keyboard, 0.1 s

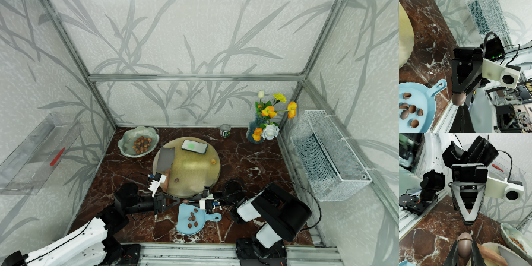R -58 706 261, -100 -4 -8, -5 -49 87, 16. L -104 686 254, 96 21 17, 27 -84 -47, 0. Camera 888, -2 75 67, 100 2 0

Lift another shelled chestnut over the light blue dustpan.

R> x15
